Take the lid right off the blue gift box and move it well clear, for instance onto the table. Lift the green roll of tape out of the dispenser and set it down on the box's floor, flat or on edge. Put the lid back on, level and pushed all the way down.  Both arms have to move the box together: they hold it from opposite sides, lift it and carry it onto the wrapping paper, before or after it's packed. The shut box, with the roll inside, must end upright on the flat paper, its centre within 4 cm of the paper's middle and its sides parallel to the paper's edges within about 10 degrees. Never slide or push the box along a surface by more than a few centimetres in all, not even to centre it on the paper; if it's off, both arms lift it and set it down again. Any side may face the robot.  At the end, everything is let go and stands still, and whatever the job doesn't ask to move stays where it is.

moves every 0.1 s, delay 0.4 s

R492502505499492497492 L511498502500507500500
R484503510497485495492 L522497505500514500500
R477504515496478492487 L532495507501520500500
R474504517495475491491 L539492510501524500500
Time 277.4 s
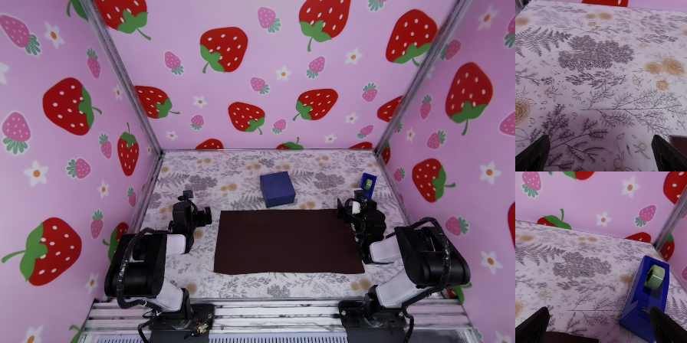C550 R590688377503522598598482501094 L434703373498556583600495506094

R471508516494473490488 L541489513502526500500
R469511514493472490492 L542486514503527500500
R469513512493471490487 L542487513503527500500
R469513511492471490491 L543489511503527500500
R470513510492471490488 L543489510502527500500
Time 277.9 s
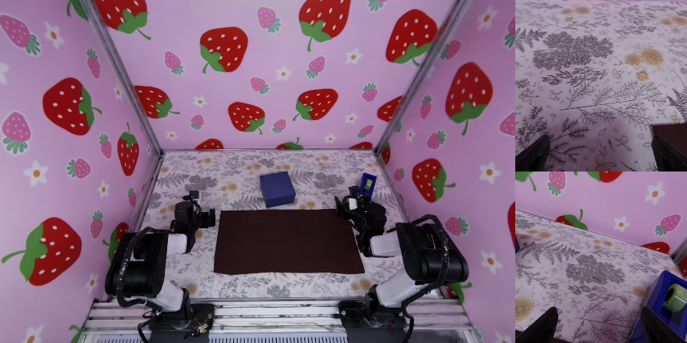C550 R583688383484525595594475523074 L442704374512558581599495488094

R470514509492471490492 L543489510502528500500
R470515507491471491487 L543488509502528500500
R471517505491471491491 L543489508502528500500
R470517504490471491488 L544490506502528499500
R470518502490470491492 L544490505502528499500
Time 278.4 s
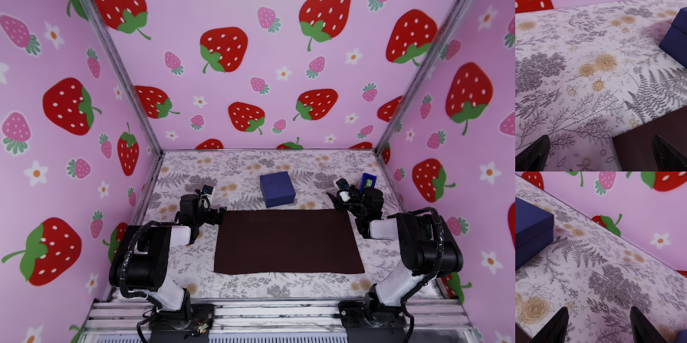C550 R574689390460533586580467550056 L454702377533557575593495463094

R470518501489470491487 L543490505502528499500
R468519498489470491491 L542489504502528499500
R467521496488470492487 L541491505501528499495
R467523494488470492492 L540494504501528498495
R468526493487470492491 L538500505500528498500
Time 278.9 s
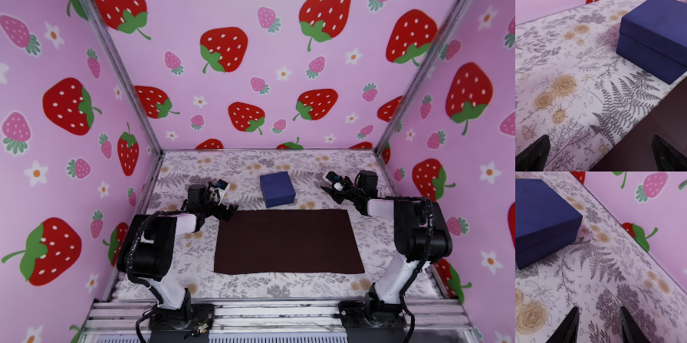C550 R566691398441544568556462573036 L468700381553557563578496437094

R469528491486470492495 L536504505500528498500
R470530489486471493500 L532508507500527498500
R473530485486474494500 L528509507500525498500
R477527481486478496500 L524508504500522497500
R481523479487482497500 L520507501500519497500
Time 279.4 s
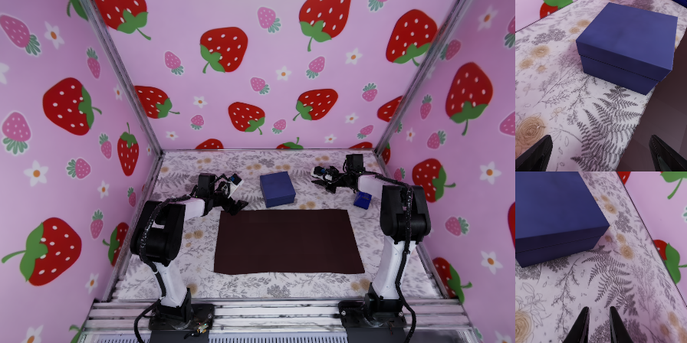C550 R555696406429557541520460590017 L482700387570557543554498416089

R485518481488485498500 L517505499499517497500
R487516482489488499500 L515503499499514496500
R489514483489490500500 L513501499499512496500
R490514483489492500500 L512500497499511496500
R490514484489492500500 L512500498499511496500
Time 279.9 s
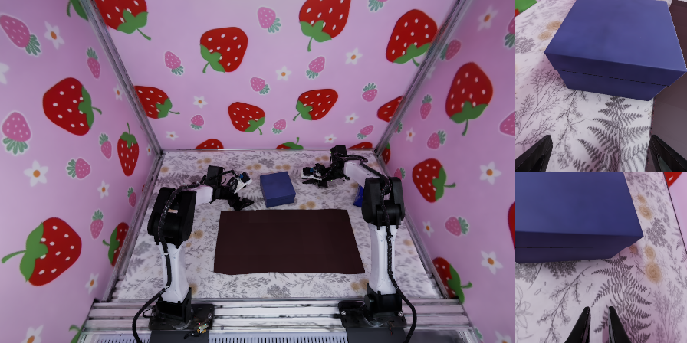C550 R548703409427565521495464593017 L488705392576558529536498407089

R490513485490492499500 L512500499499510496500
R491513485490493499500 L512500499499510496500
R493511483490495500500 L511499496498508496500
R496510482490496500500 L510496495498507495500
R498508483491498500500 L509494494498506495500
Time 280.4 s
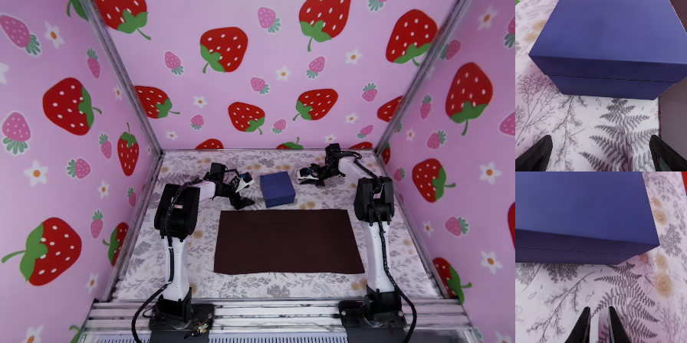C550 R544706410427568512484466593017 L490708394578558521527499404089

R498508485491498500500 L509493495499505495500
R498507485491498500500 L508494496499505495500
R498507485492499500500 L508494496499505495500
R498507486492499500500 L507495497499504496500
R498505488494499501500 L505497497499502497500
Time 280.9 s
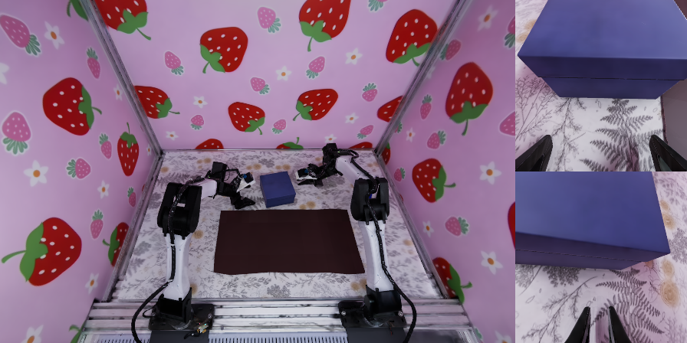C550 R543707410427568509481468593017 L490709395579559518523499403089

R498504491495499501500 L503498497
R498503495497500501500
R499502497
hold
hold
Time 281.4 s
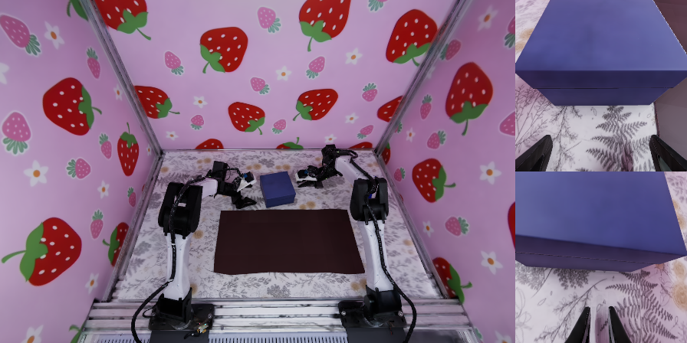C550 R543708407428569504480473594017 L492708394582555515520497402089

R499498501
R499498501
R499498501
R499498501
R499498502
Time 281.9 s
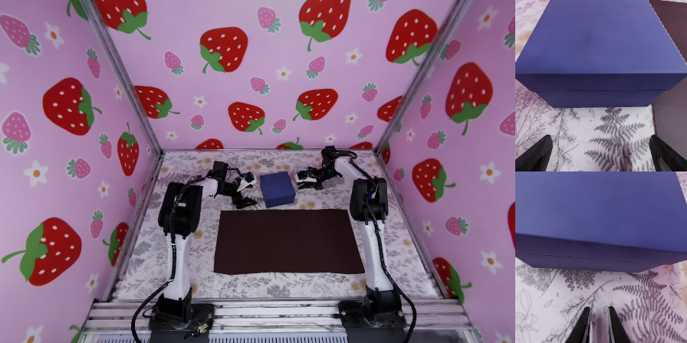C550 R543710406428569502479475595017 L493708394582555515519497402089

R500497502
R500498502
R500498501
R500498501
R500498501
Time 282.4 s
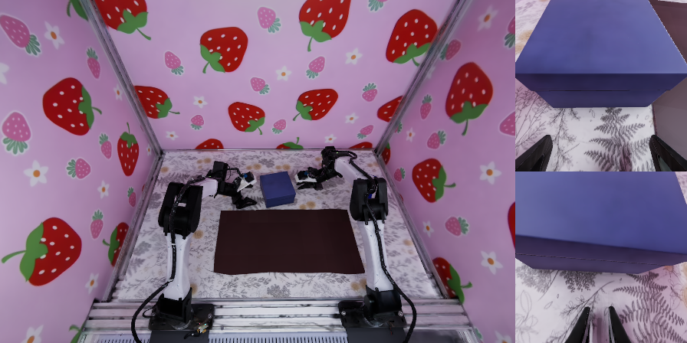C550 R543710406427568502479475595017 L493708394582555515520497402089

R500498501
R500498501
R494497499 L505499502
R488496498 L512499504
R483496497 L517499505
R482494497501499500500 L518499507
R487491499 L513500509
R491489501 L510500512502497501500
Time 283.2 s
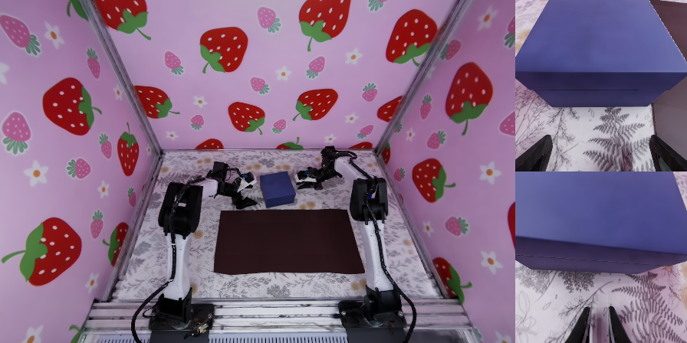C550 R542710406427568502480475595017 L493708393582555514520496402089

R494488501 L508501512502497501500
R494486502503500500500 L509501512501497502500
R493484502504500500500 L509501511
R493484501504500499500 L509501510
R493484500504500499500 L508501508
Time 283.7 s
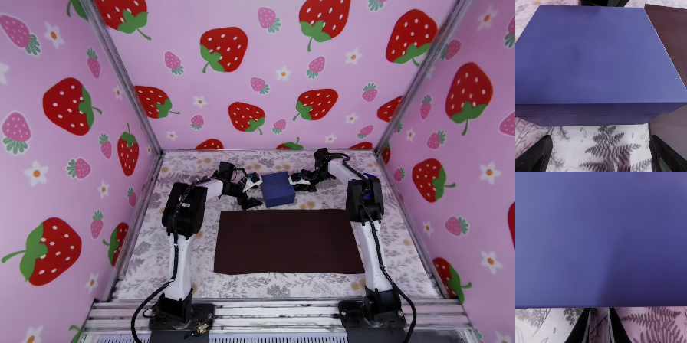C550 R536712403427568500478477595017 L499708393583554514519495402089

R496484500504500499500 L506501508
R497484501504500499500 L505501508
R497484502504500499500 L505501507
R497484502504500499500 L505500507
R497484502505500499500 L505500507
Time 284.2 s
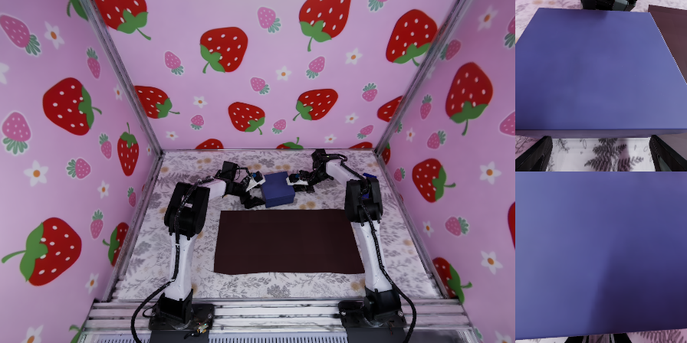C550 R534712403427568499478478595017 L501708393582555514521495402089

R497484502505499499500 L505500507503500500500
R497485502504499500500 L504500506
R496489501503499500500 L504499505
R496494500 L503498503
R496496499 L503498502
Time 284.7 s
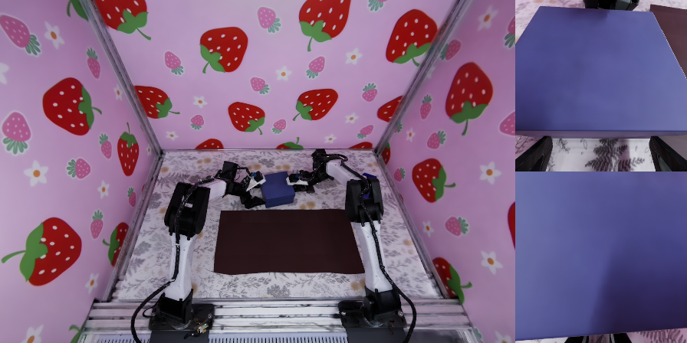C550 R534711403427569500479478595017 L502708394582556515521495402089

R496497498 L503498501
R496498498 L503497501
R496498498 L502497501
R496498498 L502497501
R496498498 L502498501
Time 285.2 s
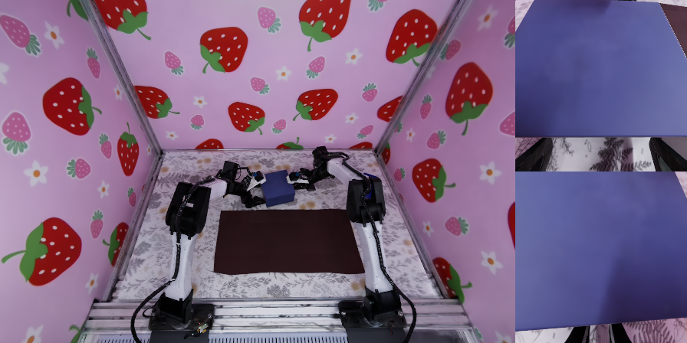C550 R534708404428570503479475594017 L502709395581556516522496403089

R496499498 L502498501
R495486498 L503484501
R494473497 L505471501
R495463488500500501500 L506460494501502500500
R496458478499501502500 L508450485501503499500
R499469463497503502500 L509450472502505499500
R501485456495504502500 L509450465504506498500
R501503456492504502500 L506458464504506497500
R501515457491505502500 L505468463504506497500
R500519456492505502500 L505473463504506497500
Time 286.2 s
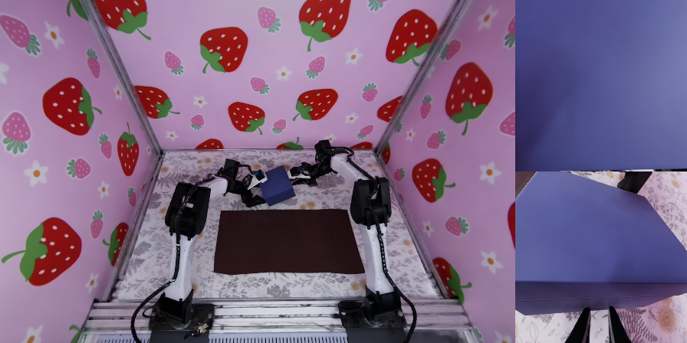C550 R534695402428569507480469593017 L503705393580559514522494403089

R501517453493506502500 L506476460505506497500
R499511468495504502500 L506475473505505497500
R498508470496504502500 L506474475506505496500
R499510467496505502500 L506475473507505496500
R502515456494505502500 L507477462506506496500
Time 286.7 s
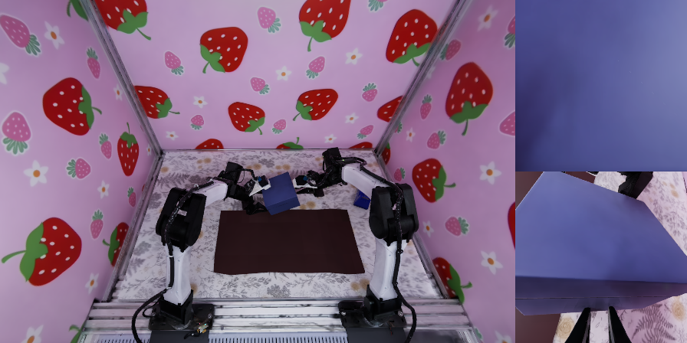C550 R537691382427568510486471595017 L505700376579561506514492401089

R501513467495504502500 L508476473507505495500
R502512471496505502500 L508477477508505494500
R502515469496506502500 L508480475508505494500
R503517462495506502500 L508482468507506494500
R504522464495506502500 L509488469506506494500
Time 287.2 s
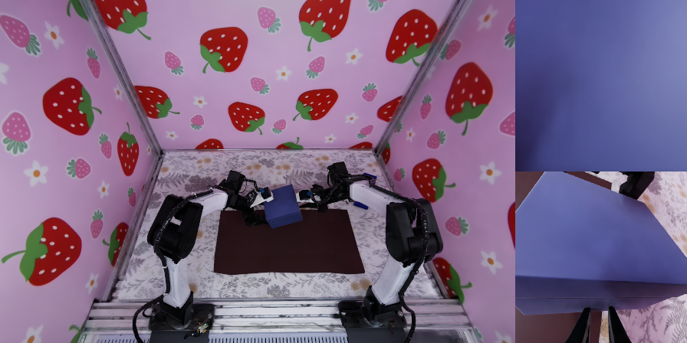C550 R538691369427567513491471595017 L506699364577563501510491401089

R503525472496506503500 L508492477507505493500
R502525481497505502500 L507494485507504493500
R501525490497504502500 L506497493507503493500
R500523499499503502500 L505496500508501493500
R500522501499503502500 L505497502507501493500
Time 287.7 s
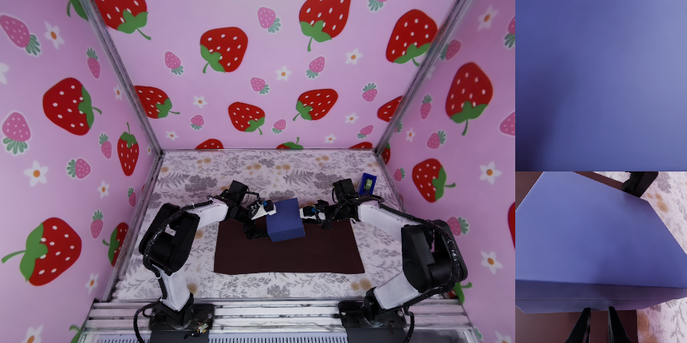C550 R540695352427566517497472596017 L507701350576564496503491400089

R500520501498502502500 L505497501506501493500
R500521502497502502500 L505498501505501494500
R500521502496501502500 L504501501504501494500
R500521501496501502500 L504501501503501495500
R500520501497501502500 L504501501503501495500
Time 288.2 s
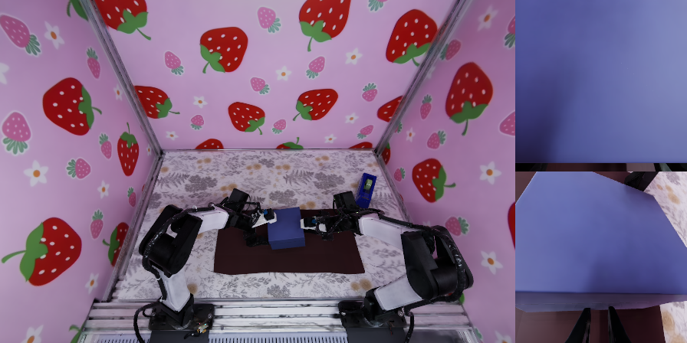C550 R541701349427566518499472596017 L507705348577564497501493400089

R500520501497501502500 L504501500503501495500
R500520500497501502500 L503502500502502495500
R499517500496501503500 L503501499502502495500
R499513499496501503500 L503499498501502495500
R498510500496500503500 L502498497501501495500
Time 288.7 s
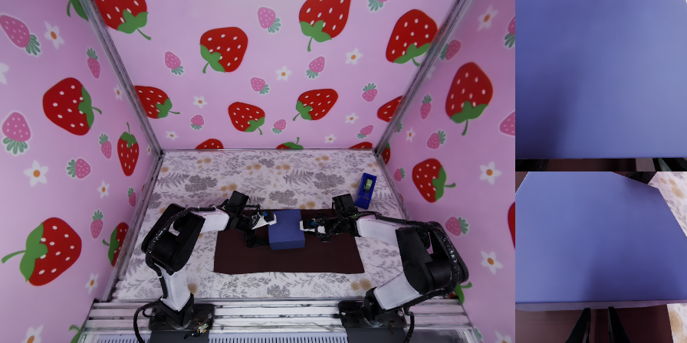C550 R541705349428566519499471596017 L507708348577563498501495400089

R498509499497500504500 L502497497501501496500
R498509500497500504500 L502497497501501496500
R498509500497500504500 L501497497500501496500
R498509499496500504500 L501497497500501496500
R498508499496500504500 L501497497500501496500
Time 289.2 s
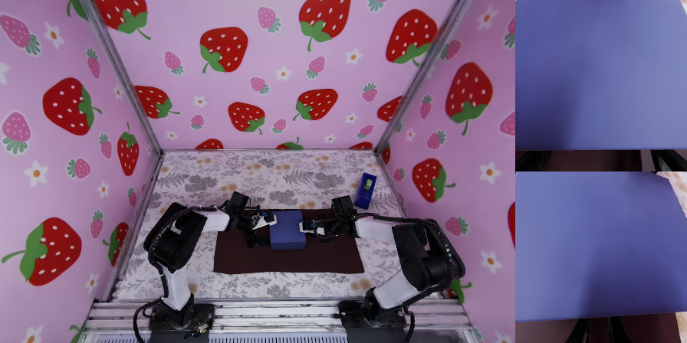C550 R541707349429567519499472596017 L508709349578563499501497400089

R498508499496500504500 L502497497500501496500
R507513502496500504500 L492503498500501496500
R516517504496500503500 L483508500500501496500
R520512508497498501500 L477505502500500494500
R521504513498498498500 L471502500498498494500
R520496515495498498517 L473495496496498495482
R519495510489499499517 L478489493495499496482
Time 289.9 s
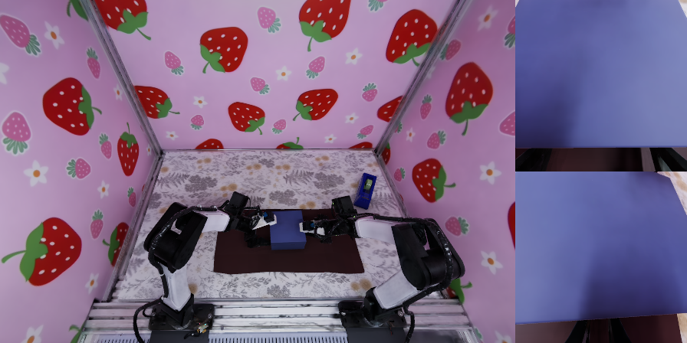C550 R542708349428567519499472596017 L508709349579562499501498400089

R517497500481500502539 L484481492495500498461
R516499492474500505530 L487476492495500500469
R513500489472500507540 L490474493495500501460
R511500488472501508525 L491474495495500501475
R507504488478501505513 L493484492494500501487
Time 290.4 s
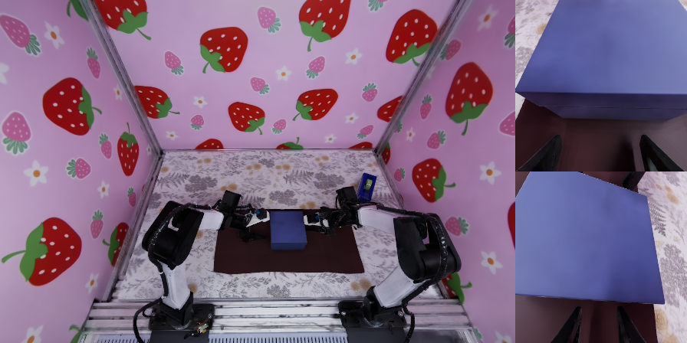C550 R544701354424564514494473596041 L503708353582557503503501400064

R505509490483502503500 L495492490494500502500
R504513494488503500500 L496498489494499502500
R506515498490504499500 L495498490494499501500
R507516500492504498500 L493498493495499501500
R510516501492504498500 L491498495495498501500
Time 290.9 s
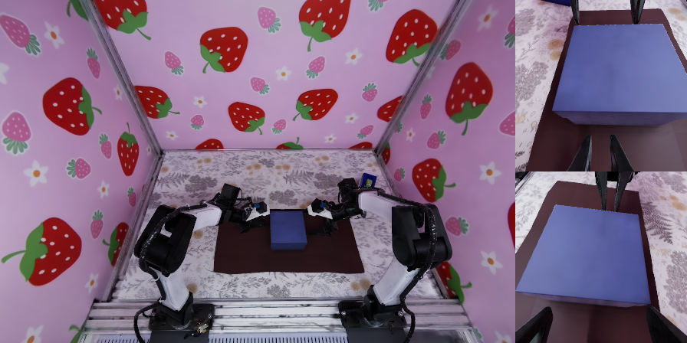C550 R543695352419558498492492599088 L504700355582557503503502400017

R511516502492504498500 L491498495496498501500
R511516502493504498500 L490498495495498501500
R511517502493504498500 L490498495495498501500
R509514502494504498500 L491498494496498501500
R508510501496503498500 L493498496497499501500
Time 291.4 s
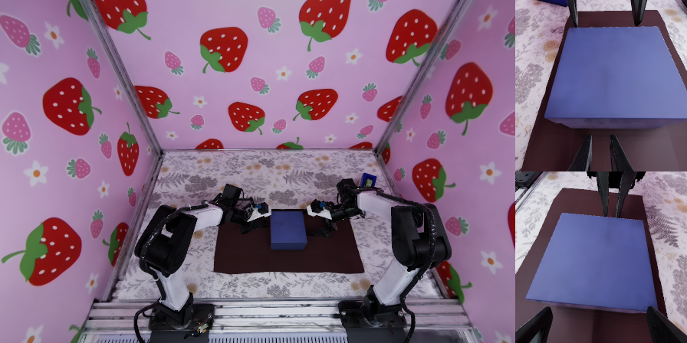C550 R542694351418557496491495599088 L505699353582557502501501400016

R505506500498502498500 L494500497
R503504499 L496503497
R502504499 L498503497
R502504499 L500502498
R502503499 L500501498
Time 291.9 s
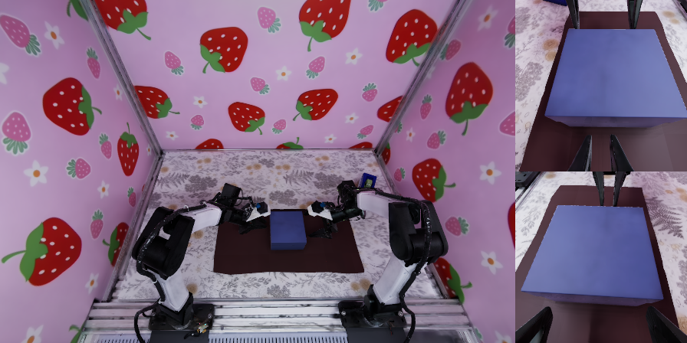C550 R544697351418557495494500600088 L504698353582558501502499400016

R502503499
R501503499
hold
hold
hold
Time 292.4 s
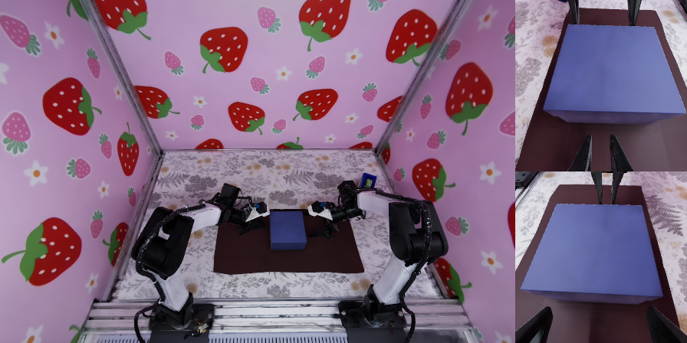C550 R544698351418557495494501600088 L503699352581559501503497400016

hold
hold
hold
hold
R497500501500501500500 L505500501
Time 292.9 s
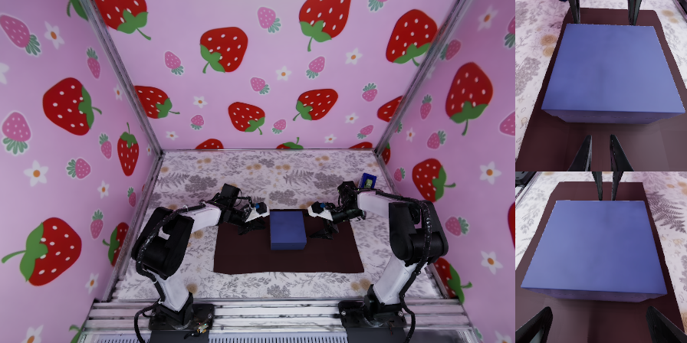C550 R545699351419558495495502600088 L503699352581559500503497400016

R494501501 L508500501
R494501500500502500500 L510500501500501500500
R493500500501502500500 L512500502
R492499500501502500500 L514500503
R492496502502502501500 L514500504500501500500
R492494503503502501500 L513500506
R493492502504501501500 L511500507
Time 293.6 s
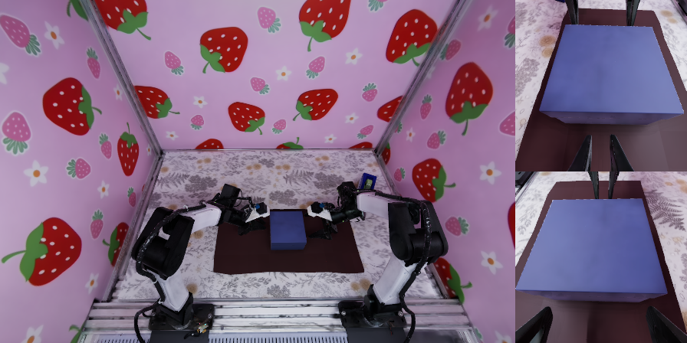C550 R544700351419558496497504600088 L504699351581558500502497400016

R494491502504500501500 L510500507
R496490503505500501500 L508500507
R497490503505500501500 L507500508
R497490502505499500500 L507500508
R497490502504499500500 L507500508
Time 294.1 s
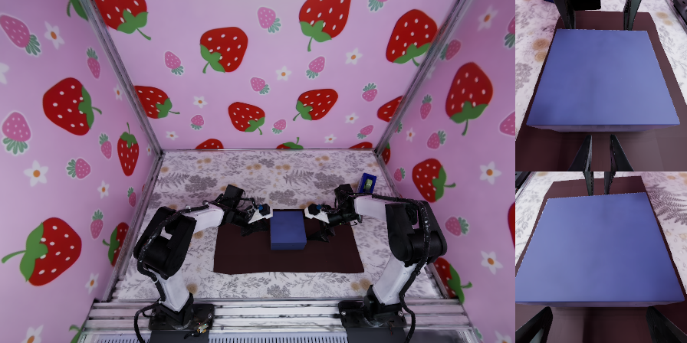C550 R542702350419558496499506600088 L506699350581558498500496400016

R498491502504499501500 L505500507
R498494502 L503500505
R497495501 L502500504
R497496501 L502499504
R498496501 L502499503
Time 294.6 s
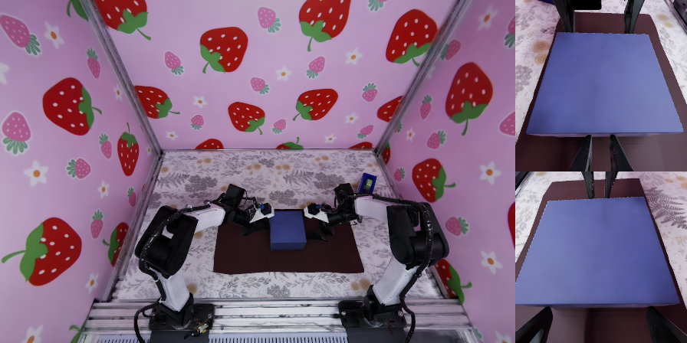C550 R542700351419559498500503600088 L507699351582558498500495400016

R497496500 L502499502
R497496500 L502499501
R498496500 L502499501
R498497500 L502499500
R498497500 L502499500
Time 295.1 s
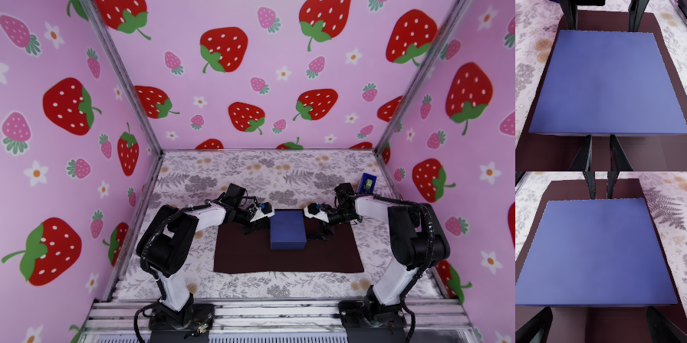C550 R542700351419559499500502600088 L507699352581559499501496400016

R497491500 L503492500
R496486500500499503500 L504485500501500501500
R495481500500499504500 L504479500
R495479498499499504500 L506473498501501501500
R495477496498499505500 L506467496
R495475495497499505500 L507461495501503498500
R495471495497499505500 L506457494502503497500
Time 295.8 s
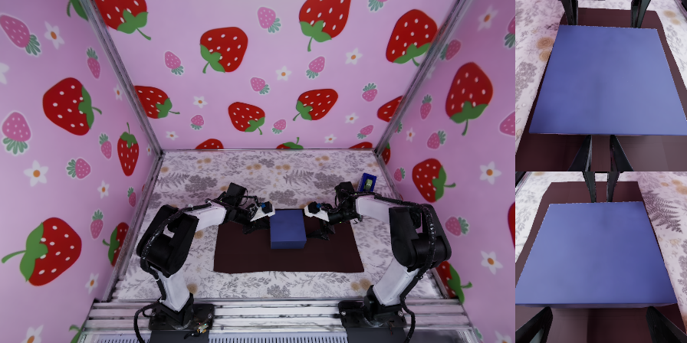C550 R542698352419559500500501600088 L507699353580561500503496400016

R495469494496499505500 L506455493501503496500
R495477493496499505500 L506463492501503496500
R495486492495499504500 L506472491501503495500
R495494492495499504500 L506480490501504495500
R494496493495499504500 L506483491501504495500
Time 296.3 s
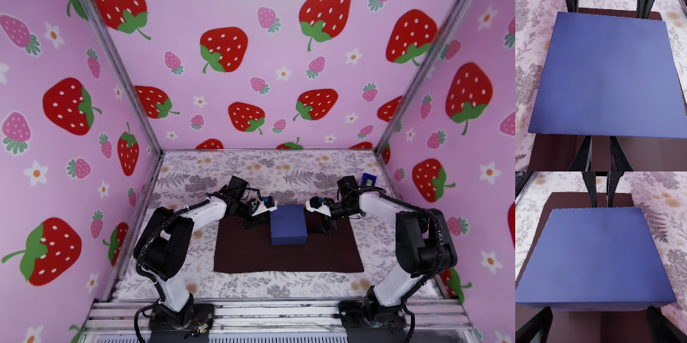C550 R542690353419559501500498600088 L507692354576564501504496400016

R494496494496499504500 L506482492501503495500
R494496495496499504500 L506482493501503495500
R494496495496499504500 L506482493502503495500
R494496495497499504500 L506482493502503495500
R494496495497499504500 L506482494502503494500
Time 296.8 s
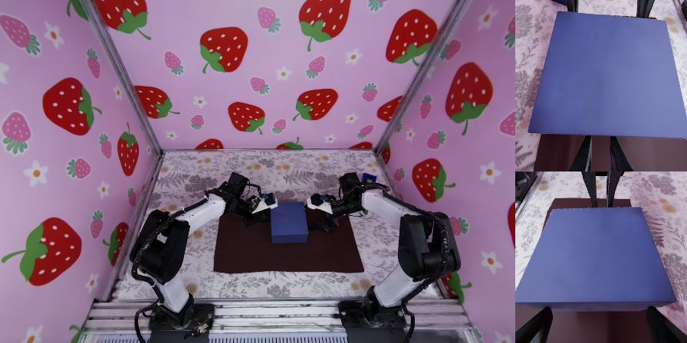C550 R542687353419559501500499600088 L507689354576565500504496400016

R494496495497499504500 L506482494502503494500
R494502495497499504500 L505488493502503494500
R495508495497499504500 L505494493502503494500
R495514495497499503500 L505501493502503493500
R495519495496499503500 L505507493502503493500
R495522495496499502500 L504510493501503493500
R495525495495499502500 L504513493500504493500
R496526495495499502500 L504514493500504493500
R496524495495499501500 L504512493500504493500
R496521495496499501500 L504508493500504492500
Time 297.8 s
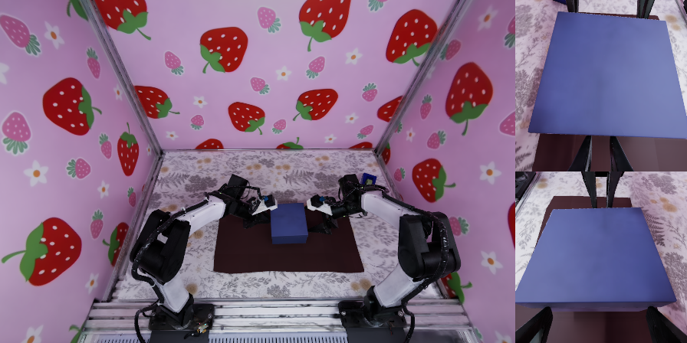C550 R542689352419558502500497600088 L507691354577564502504498400016

R496516495496499501500 L504502493500504492500
R496516495496499501500 L503501493500504492500
R496518494495499501500 L503500493499504492500
R496520493495499501500 L503502492499504492500
R497521493495499500500 L503504491499504493500
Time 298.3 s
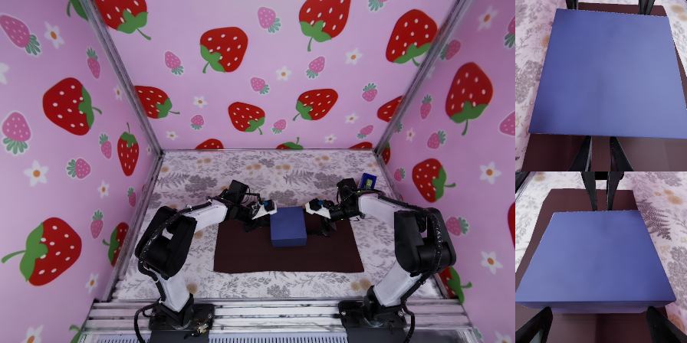C550 R542694352419559501500498600088 L507698354577564502504498400016

R497520492494499500500 L503504490499504493500
R496517492494499500500 L503502490498504493500
R496515492495499500500 L503500490498504494500
R496514492495499500500 L503500489497504494500
R496514492495499500500 L502500489497504494500
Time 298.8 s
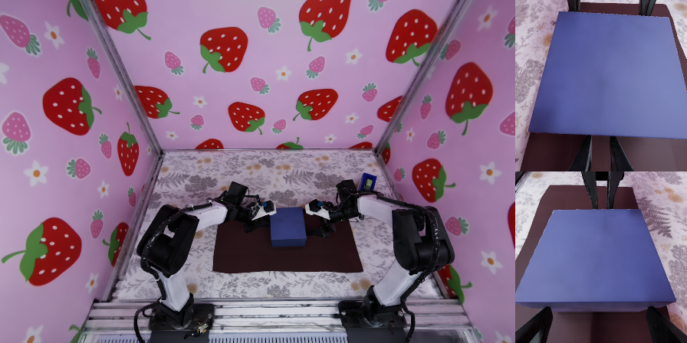C550 R542697353419558502500497600088 L507700354578563503505499400016

R496514492494499500500 L502499489497504494500
R496514492494499500500 L502499489497504495500
R496513492494499500500 L502499489497504495500
R496513492494499500500 L502499489497504495500
R496508492494499502500 L503492489497504497500
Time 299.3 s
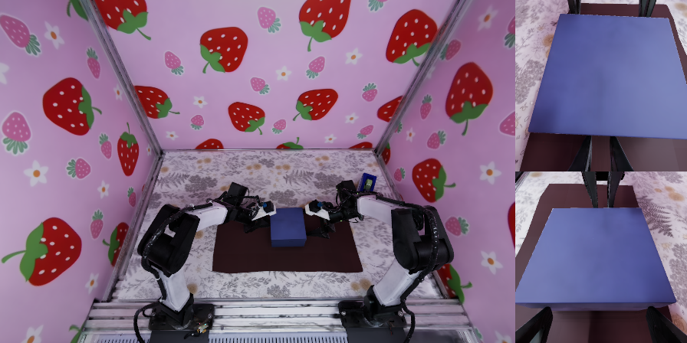C550 R542697353419558502501497600088 L507700355578562503504500400016

R495503492493499504500 L504485489496504498500
R495497492493498506500 L504478489496504500500
R494492494493498508500 L505471490496504502500
R495486495493499508500 L506464491498504501500
R494481495494499509500 L506459492499503501500
R494475494495498508500 L506454490500504498500
R495469494495498506500 L506451490500504496500
R495474494496498506500 L507460490501505495500
R495482493497498505500 L507471489501505495500
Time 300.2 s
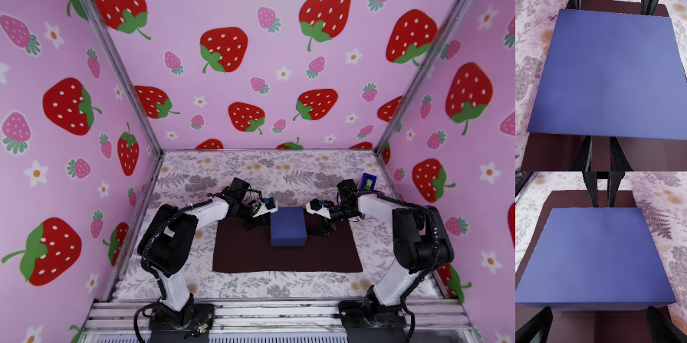C550 R542695353417556501501500600088 L507696354574567500505494400016

R494491492496498505500 L506481488500505495500
R494494492496498505500 L506484488500505495500
R494494494497499505500 L506483490501504494500
R494494495498499505500 L506483491501504494500
R494494495498499505500 L506483491501504494500
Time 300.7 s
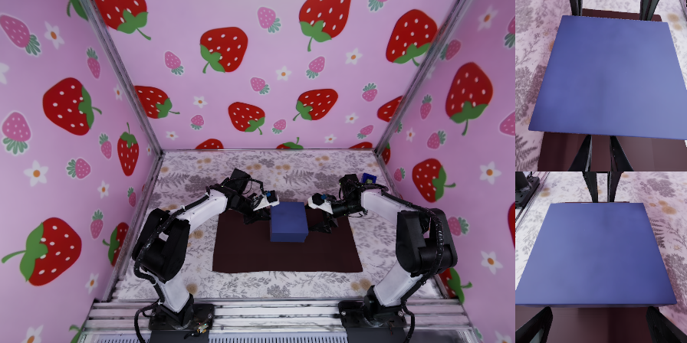C550 R542688353416555500501502600088 L507687355572569500505494400016

R494494495498498505500 L506483491501504494500
R494495495498498505500 L506483491501504494500
R494495495498498505500 L506483491501504494500
R495503493497499503500 L506490489501504492500
R495512491497498501500 L505498487500504490500
R495520489496498499500 L505505485500504488500
R495526488495498498500 L504509484499504487500
R496523491496499497500 L505500487499504487500
R498525493496500497500 L506497491500504487500
R499527495496500496500 L507496492499504487500
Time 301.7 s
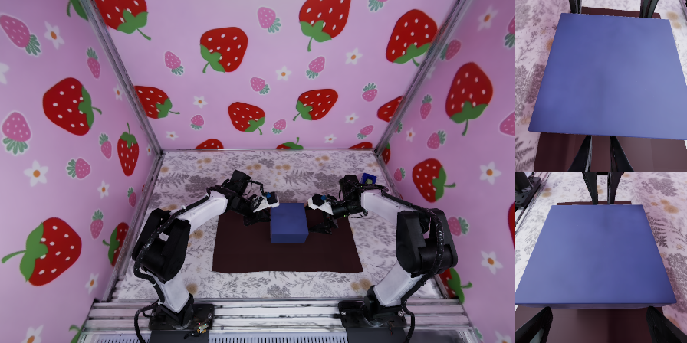C550 R542689352416555499500503600088 L507691353573569499505494400016

R500527494495500495500 L507496491499504487500
R500527494494500495500 L507497491498504488500
R500527494494500496500 L507497491498504489500
R500526494494500496500 L507497491498505489500
R500526493494500497500 L506498491498505489500
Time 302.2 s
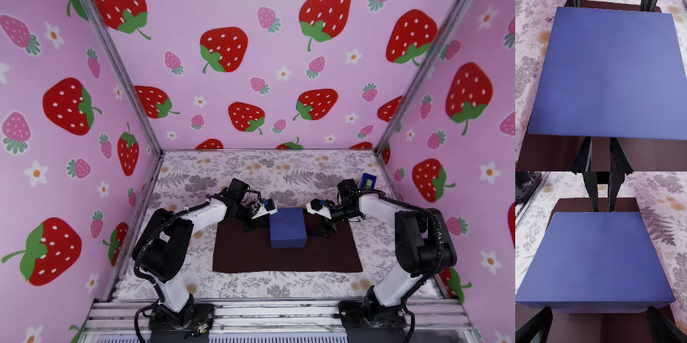C550 R541692350416555499499502600088 L506695352575567500505494400016

R499525494495500497500 L506498491498505489500
R499525493495500497500 L506498491498505490500
R499522494494500497500 L506495491498505490500
R499518493494500497500 L506493491498505491500
R499517493494500497500 L506493490498505491500
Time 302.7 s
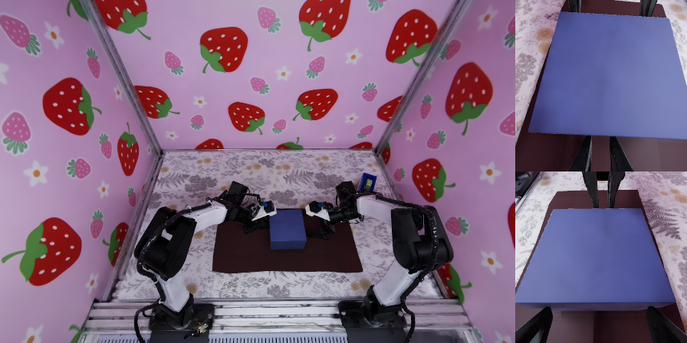C550 R541697350417556498499502600088 L507699352576565500506494400016

R499517493494500498500 L505493490498505491500
R499517492494500498500 L505492490498505491500
R499517492493500498500 L505492490498505491500
R499516492493500498500 L505492490498505491500
R499516492493500498500 L505492490498505491500
R499516492493500498500 L505492490498505491500
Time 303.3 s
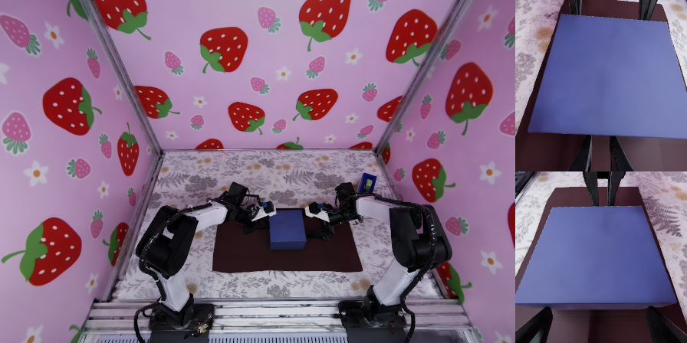C550 R541698351417556499499501600088 L507700352576565500506494400016

R499516492493500498500 L505492490498505491500
R499519492493500498500 L506489490498505491500
R499521492494500498500 L506487489498505491500
R499522492494500498500 L505486490498505491500
R499519492494500498500 L506486490498505491500
R499517492494500498500 L506486489498505491500
R499516492494500498500 L506486490498505491500
R499516492493500498500 L506486490498505491500
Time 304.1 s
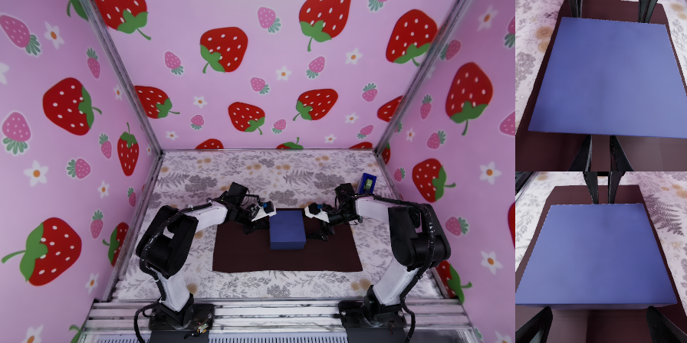C550 R541699351417556499499501600088 L507700352576565500506494400016

R499516492493500498500 L505486490498505491500
R499516492493500498500 L505486490498505491500
R499516492494500498500 L506486490499505491500
R499516492494500498500 L506486490499505491500
R497507492495500498500 L506485490500505491500
R496498492497500498500 L505485490502505491500
R496494493497500498500 L505480490502505491500
R496490493497500498500 L505476490502505491500
R495489494497499499500 L505472491502505491500
R495488494496499499500 L505470490501505492500
R495488494496499499500 L505468490501505492500
